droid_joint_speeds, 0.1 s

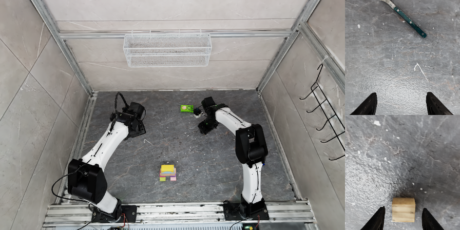R joints 18 124 94 -52 -3 -20, 427 -162 27, 12 9 -99, 61 -80 0, 48. L joints -18 93 79 -60 -12 -37, 350 228 149, 31 12 -94, 35 -94 -1, 61. Camera -86 39 964, 55 -1 -83, -2 -100 0

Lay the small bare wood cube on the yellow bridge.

[-0.01, 0.00, -0.01, 0.01, 0.00, -0.01, 0.47, 0.00, 0.00, 0.00, 0.00, 0.00, 0.00, 0.35]
